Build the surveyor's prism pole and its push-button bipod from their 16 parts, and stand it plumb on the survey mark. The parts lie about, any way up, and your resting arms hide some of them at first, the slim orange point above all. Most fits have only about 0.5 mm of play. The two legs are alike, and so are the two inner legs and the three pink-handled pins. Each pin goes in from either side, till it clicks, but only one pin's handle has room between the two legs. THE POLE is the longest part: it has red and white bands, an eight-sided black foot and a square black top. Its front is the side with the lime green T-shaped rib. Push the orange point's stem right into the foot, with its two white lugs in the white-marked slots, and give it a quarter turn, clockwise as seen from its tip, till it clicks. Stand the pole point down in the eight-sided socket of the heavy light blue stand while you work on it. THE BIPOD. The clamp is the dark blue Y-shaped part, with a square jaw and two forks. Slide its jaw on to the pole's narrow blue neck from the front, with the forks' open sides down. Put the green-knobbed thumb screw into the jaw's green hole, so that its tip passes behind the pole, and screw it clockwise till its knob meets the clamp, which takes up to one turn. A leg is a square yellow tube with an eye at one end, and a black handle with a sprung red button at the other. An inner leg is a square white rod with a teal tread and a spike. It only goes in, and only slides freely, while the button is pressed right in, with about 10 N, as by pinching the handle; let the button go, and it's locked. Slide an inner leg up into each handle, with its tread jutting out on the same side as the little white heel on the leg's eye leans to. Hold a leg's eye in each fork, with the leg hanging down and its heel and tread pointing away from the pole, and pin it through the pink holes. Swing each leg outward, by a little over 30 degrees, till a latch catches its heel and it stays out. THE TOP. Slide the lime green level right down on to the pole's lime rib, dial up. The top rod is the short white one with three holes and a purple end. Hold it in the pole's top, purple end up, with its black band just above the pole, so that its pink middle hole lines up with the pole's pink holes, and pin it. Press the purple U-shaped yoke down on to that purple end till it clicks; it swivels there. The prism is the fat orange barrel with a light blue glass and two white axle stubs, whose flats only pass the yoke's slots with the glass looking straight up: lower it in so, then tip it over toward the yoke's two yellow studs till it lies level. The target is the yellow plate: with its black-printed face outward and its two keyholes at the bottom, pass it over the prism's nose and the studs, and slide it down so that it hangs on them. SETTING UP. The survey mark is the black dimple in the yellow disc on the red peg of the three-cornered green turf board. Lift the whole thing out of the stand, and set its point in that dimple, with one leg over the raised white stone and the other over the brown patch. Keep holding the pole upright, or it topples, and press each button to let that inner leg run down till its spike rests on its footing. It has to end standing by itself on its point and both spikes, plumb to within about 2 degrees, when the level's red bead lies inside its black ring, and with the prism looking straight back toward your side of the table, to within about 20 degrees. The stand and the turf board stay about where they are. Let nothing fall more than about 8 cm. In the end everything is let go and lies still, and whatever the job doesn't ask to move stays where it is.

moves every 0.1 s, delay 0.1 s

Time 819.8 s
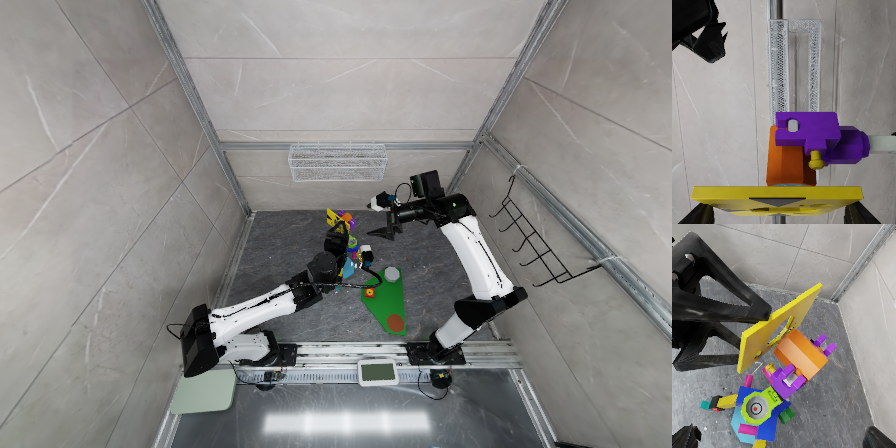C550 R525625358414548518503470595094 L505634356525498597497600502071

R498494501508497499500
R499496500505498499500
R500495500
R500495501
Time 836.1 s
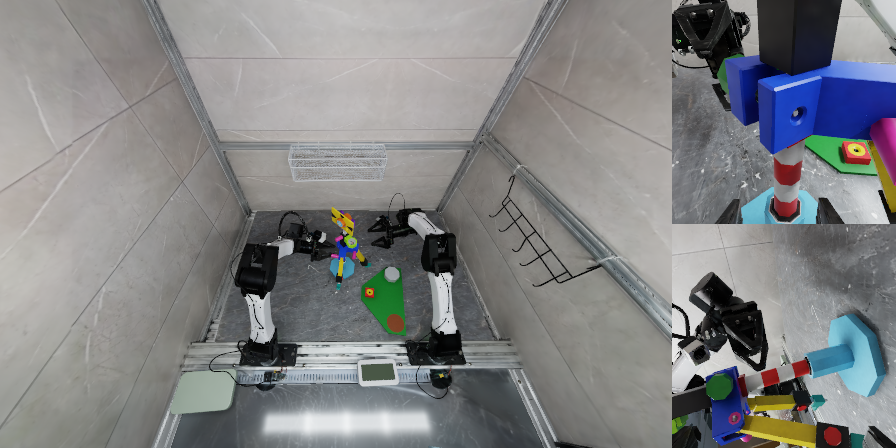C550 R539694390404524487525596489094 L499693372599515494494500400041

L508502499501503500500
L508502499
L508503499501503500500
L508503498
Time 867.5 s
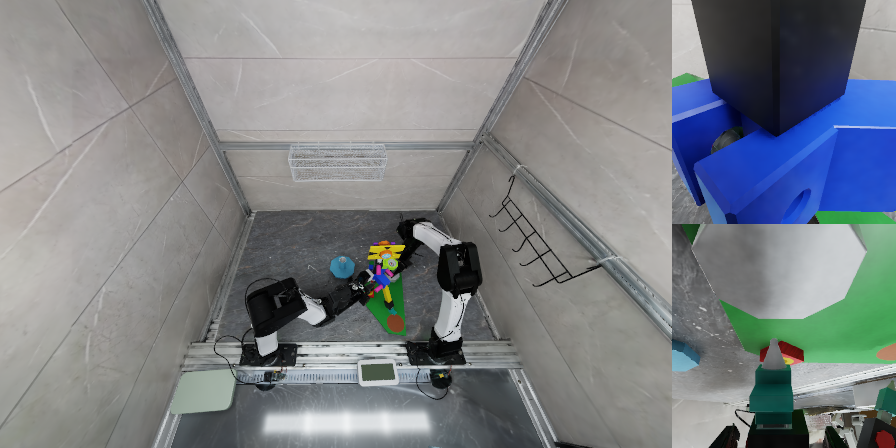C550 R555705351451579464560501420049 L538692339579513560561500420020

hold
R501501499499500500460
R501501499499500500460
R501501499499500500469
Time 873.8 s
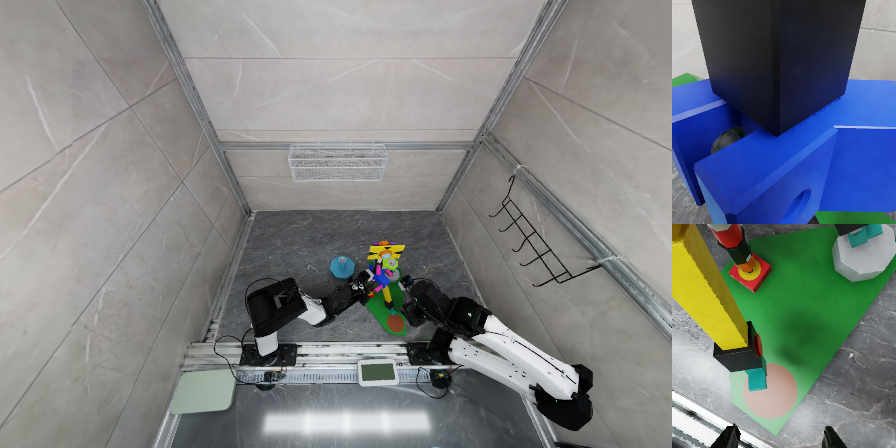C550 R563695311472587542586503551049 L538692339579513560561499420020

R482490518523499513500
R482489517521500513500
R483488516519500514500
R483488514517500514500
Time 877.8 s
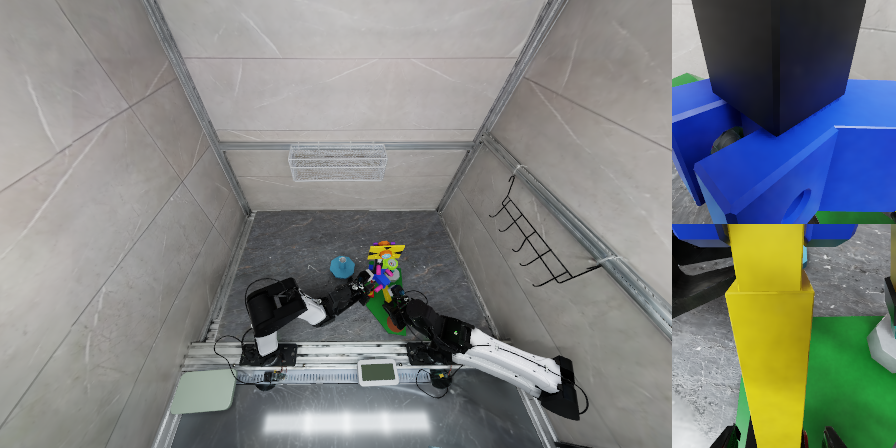C550 R550704320452561563580501560049 L538692339579513560561499420020

R499503499
R499503499
R500502499
hold
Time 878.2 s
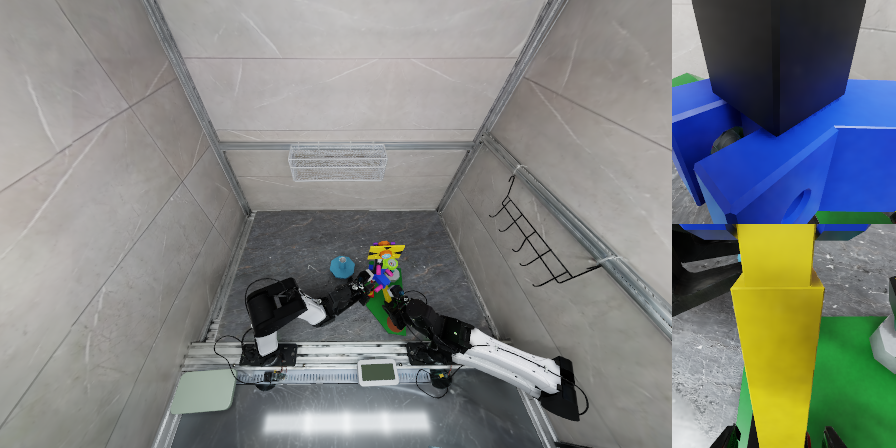C550 R550705319451562562579501561049 L538692339579513560561499420020

hold
hold
R500500500500500500460
R500500500500500500460
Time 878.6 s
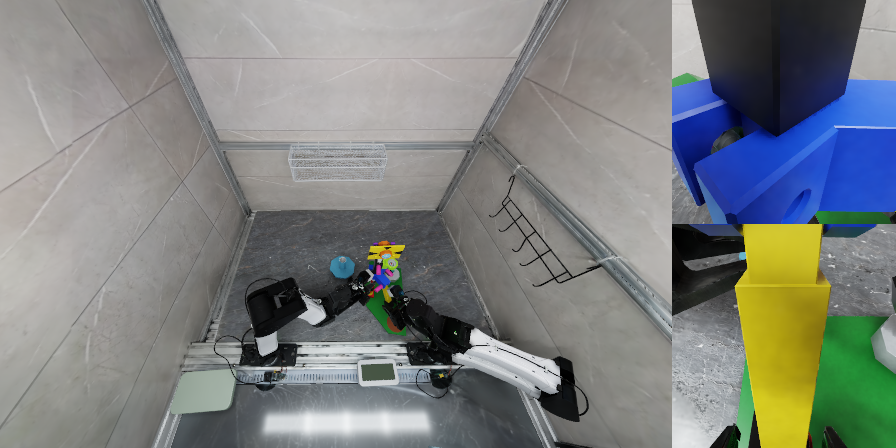C550 R550705319451562562579501561030 L538692339579513560561499420020

R500500500500500500470
R500500500500500500474
R500500500500500500474
R501500500500500500474
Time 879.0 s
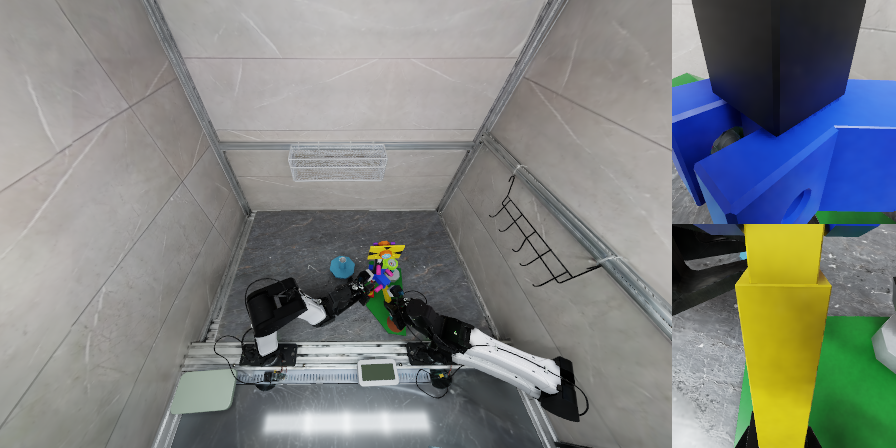C550 R550705319451562562579501562026 L538692339579513560561499421020

hold
hold
hold
hold
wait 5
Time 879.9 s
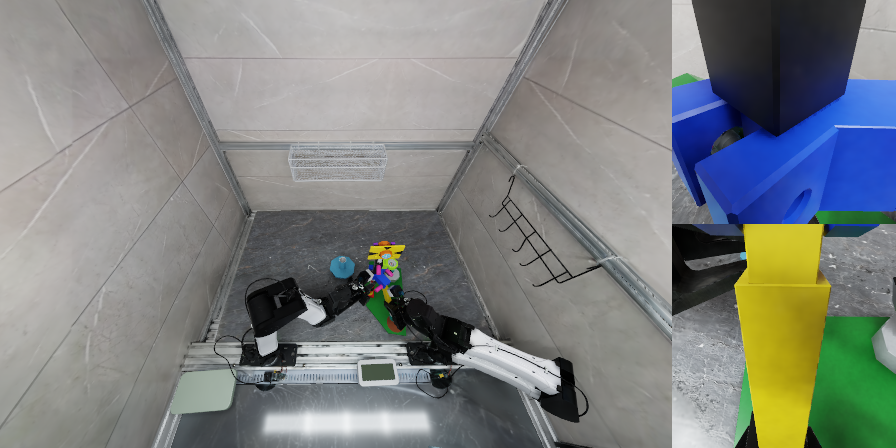C550 R550705319451562562579501562026 L538692339579513560561500420020

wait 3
R501500500499501500524
R500500500499501500524
R500500500500500500521
hold
hold
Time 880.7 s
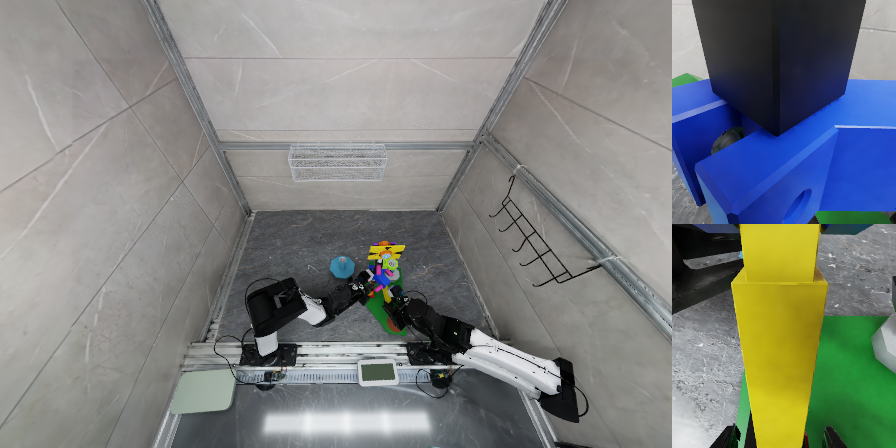C550 R550705319451562562579501562049 L538692339579513560561500420020

hold
R501498499
R501496498
R503492496
R504487494
R505479492
R506472490500500501500
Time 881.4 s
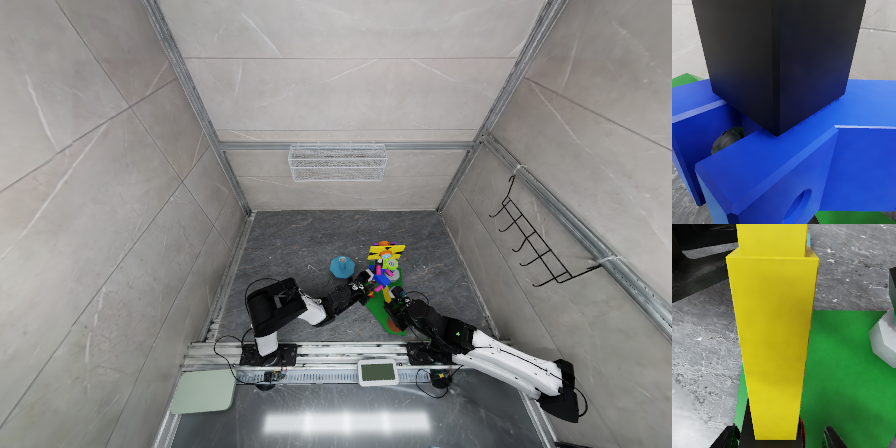C550 R552704318451563561579501562049 L538692339579513560561500420020

R507471490501498497500
R508473490501497493500
R504478492503494486500
R500482494504492481500
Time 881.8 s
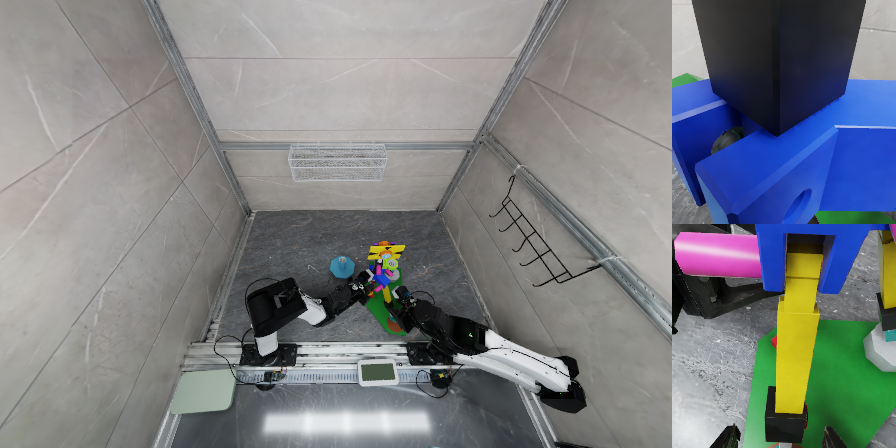C550 R552694314450563559575498566049 L538692339579513560561500420020

R498485497505490478500
R497485498506489477500
R497483498508488478500
R496483498508486478500
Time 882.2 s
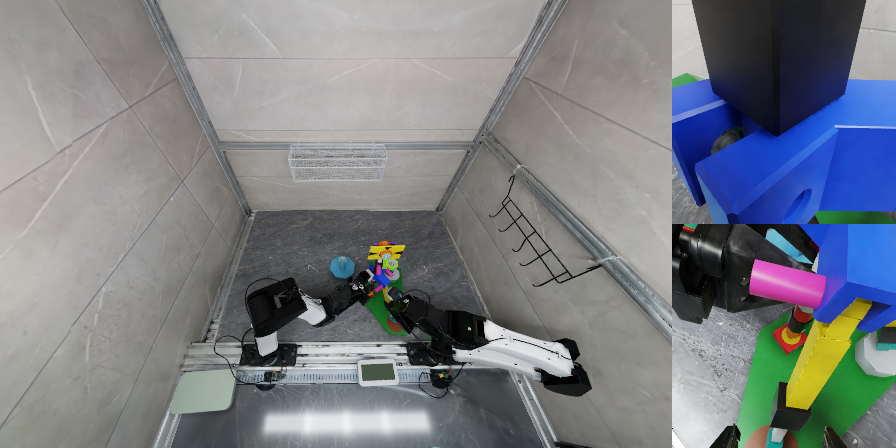C550 R550690313457570556567483572049 L538692339579513560561500420020

R498485498508486477500
R500487499509486477500
R502491499509486476500
R505494500509486476500
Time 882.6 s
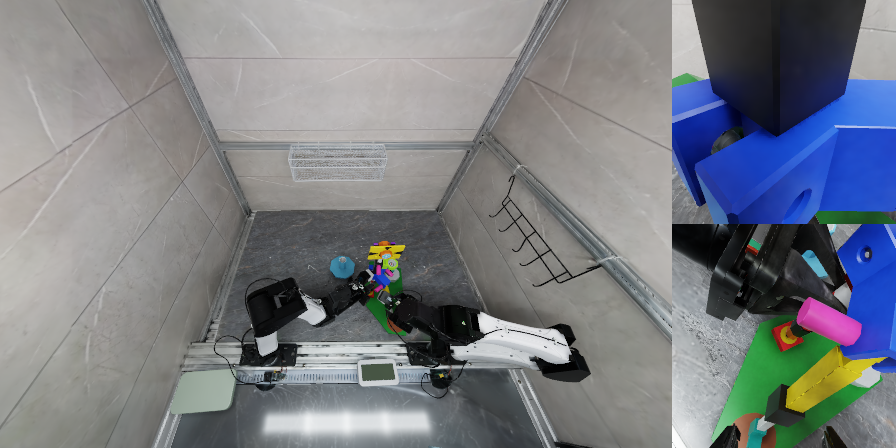C550 R548686311465576555548464580049 L538692339579513560561500420020

R506496501509487475500
R507496501508486475500
R507497501508486475500
R507497502508486476500
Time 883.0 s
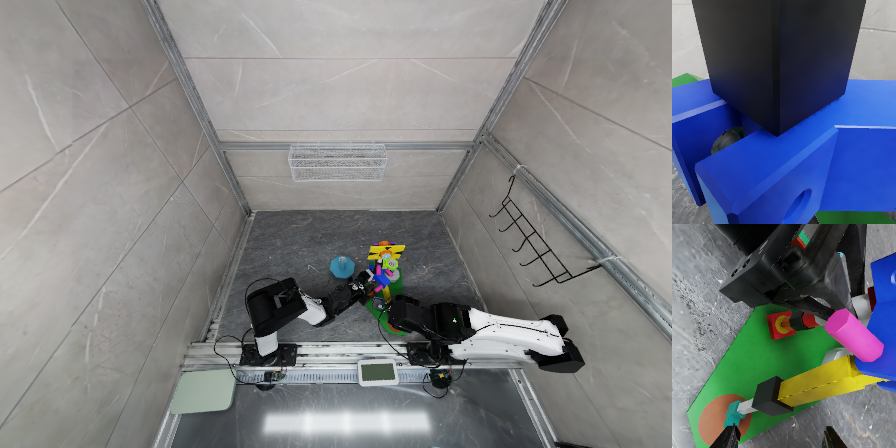C550 R548686311474579555530452582049 L538692339579513560561500420020

R507496501508485476500
R507496501508485476500
R507495501508484475500
R508496501508484475500
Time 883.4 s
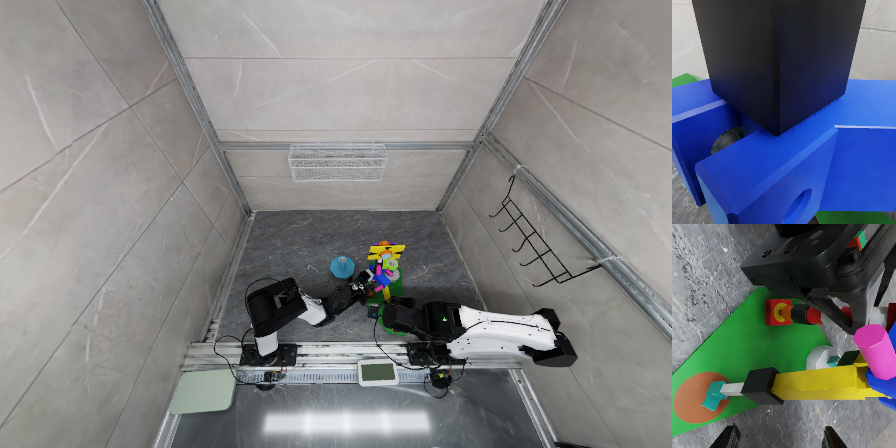C550 R548687311485581557504443582049 L538692339579513560561500420020

R508496501508484474500
R509495502508485475500
R508495502507485474500
R509495502507484474500
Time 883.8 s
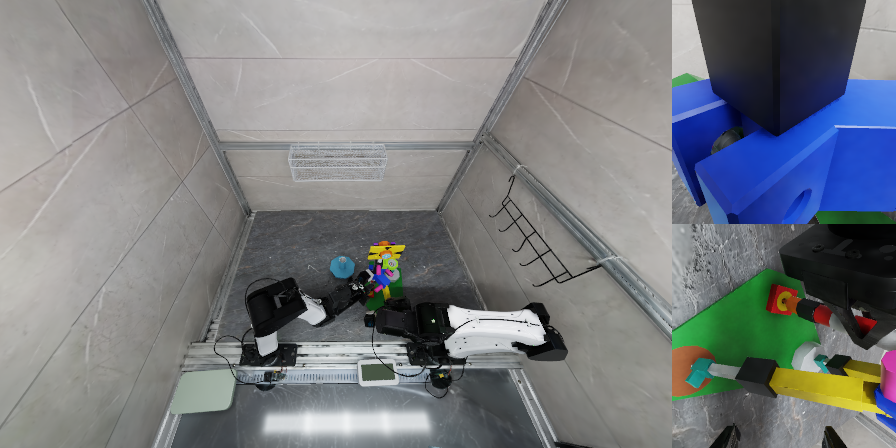C550 R548687311493580559482441579049 L538692339579513560561500420020

R509495502507484474500
R510495502507483473500
R509495502507484474500
R509494502507484474500
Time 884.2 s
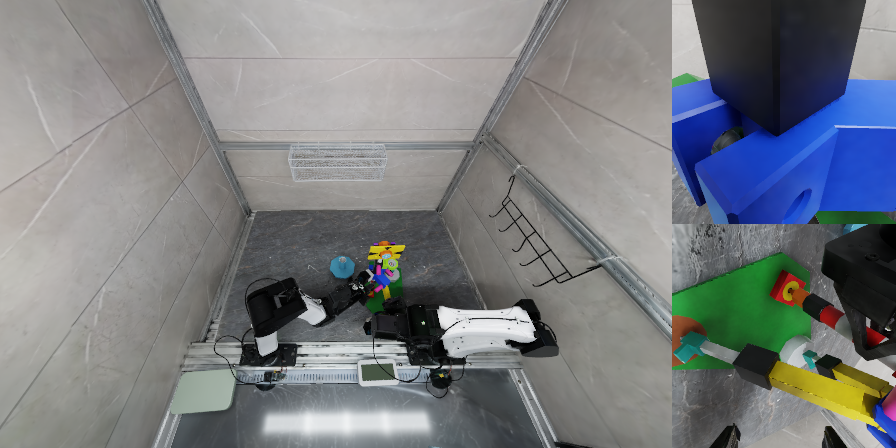C550 R548687311501578562457444571049 L538692339579513560561500420020

R509493502506487478500
R509493503505489481500
R509493503504493486500
R508494502504495489500
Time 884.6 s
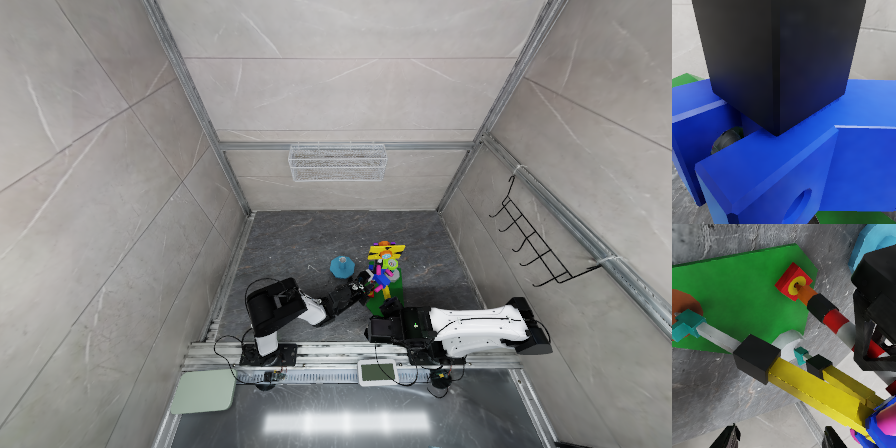C550 R549687311505576564443449565049 L538692339579513560561500420020

R507494502503496491500
R507494502503497492500
R507494502503497493500
R507494502503498493500
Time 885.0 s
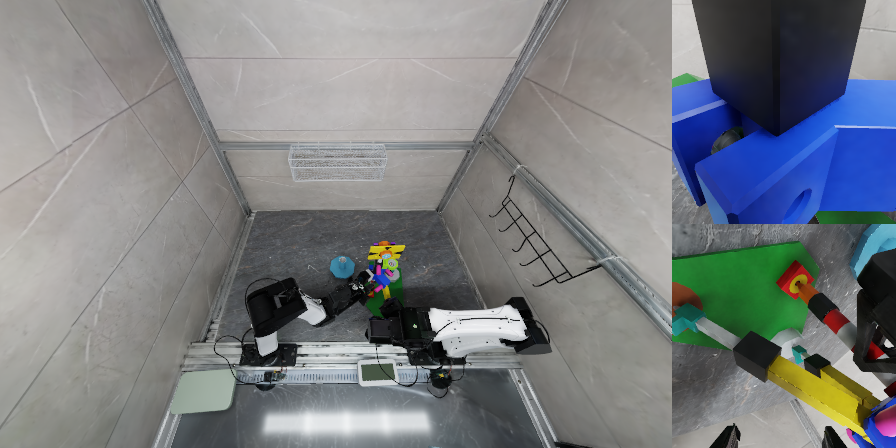C550 R549687311506576565441450563049 L538692339579513560561500420020

R506495501502498494500
R505497501502499496500
R504499500
R502500500
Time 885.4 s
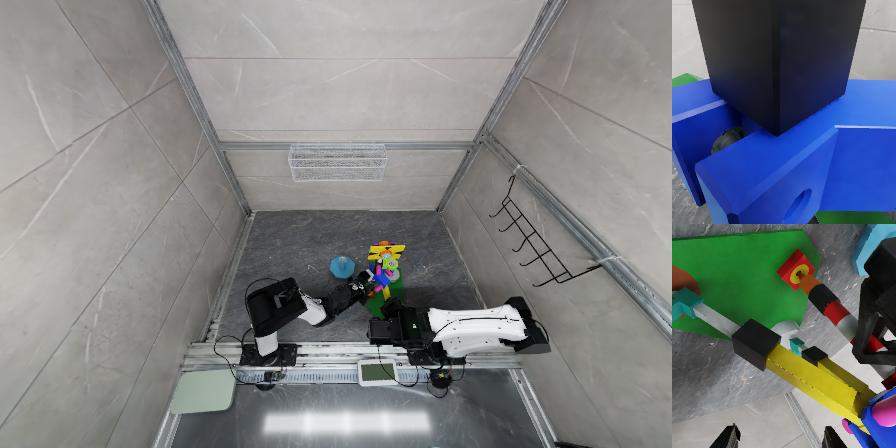C550 R550685312508574567437452561049 L538692339579513560561500420020

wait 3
L500501500
L499501499
L499502499500500501490
L499503498
L499503498
L499503498
L499502498
L499502498
L499503498
L499502498
L499502498
